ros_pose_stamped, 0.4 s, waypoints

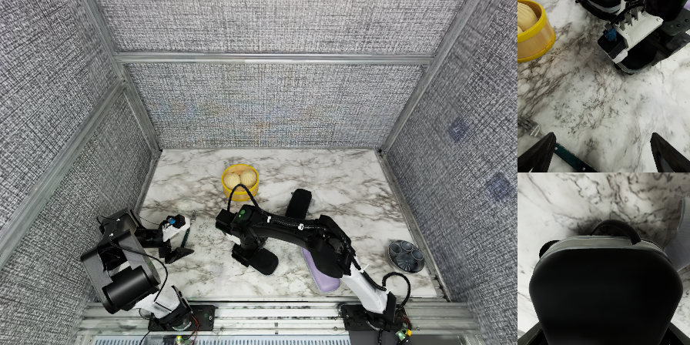R 199 87 27, -3 -6 -100, 83 -56 1, 82. L 220 308 105, 27 -74 -61, -94 -35 1, 91. Camera -121 68 877, 64 -1 -77, 0 -100 0
right_pose: {position: {x: 0.1986, y: 0.0872, z: 0.0273}, orientation: {x: 0.884, y: 0.466, z: -0.030, w: 0.020}}
right_gripper: {position: 0.0818}
left_pose: {position: {x: 0.2200, y: 0.3076, z: 0.1048}, orientation: {x: 0.739, y: -0.511, z: 0.357, w: 0.256}}
left_gripper: {position: 0.0914}

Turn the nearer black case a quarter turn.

right_pose: {position: {x: 0.2046, y: 0.0825, z: 0.0421}, orientation: {x: 0.741, y: 0.672, z: -0.004, w: 0.003}}
right_gripper: {position: 0.0556}
left_pose: {position: {x: 0.2201, y: 0.3075, z: 0.1050}, orientation: {x: 0.738, y: -0.511, z: 0.358, w: 0.256}}
left_gripper: {position: 0.0924}
